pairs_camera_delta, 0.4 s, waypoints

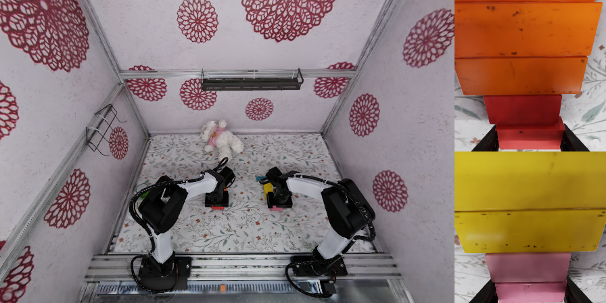R 237 265 910, 1 64 77, 100 -1 0, 60. L -45 259 912, 3 61 79, 100 -1 -2, 60. Camera 887, -1 -64 -77

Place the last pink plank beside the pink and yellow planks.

R: position x=+0 y=-2 z=+1 rotation rx=-0.3 ry=+0.1 rz=-0.1 grip=+13 | L: position x=-3 y=-3 z=+2 rotation rx=-0.1 ry=-0.5 rz=+0.5 grip=+14
